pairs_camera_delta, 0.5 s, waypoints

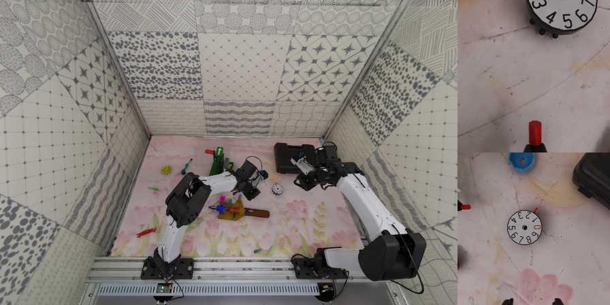R 307 125 810, -29 27 92, 84 -39 38, 24. L 136 207 927, 55 46 70, 45 55 -71, 4. Camera 888, 2 -64 -77

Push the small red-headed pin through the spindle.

R: position x=-88 y=-13 z=-33 rotation rx=-29.9 ry=-4.0 rz=+27.2 grip=-3 | L: position x=-1 y=-57 z=-86 rotation rx=+12.6 ry=+33.9 rz=-4.2 grip=-4
